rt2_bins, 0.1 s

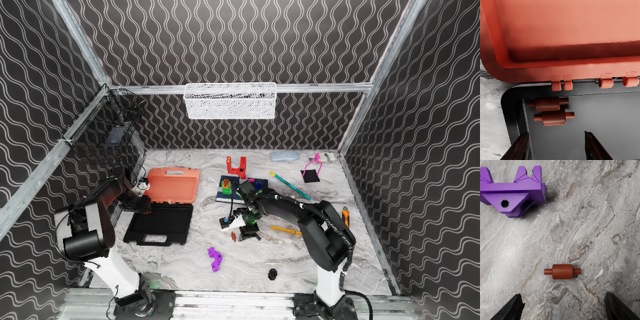R 248 -7 57, -16 46 -87, 94 35 1, 74. L 338 416 56, 14 -2 -99, -7 -100 1, 52. Camera -82 -44 870, 66 4 -75, 3 -100 -3

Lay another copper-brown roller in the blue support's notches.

0 128 128 128 128 128 128 56 128 128 128 128 128 128 115
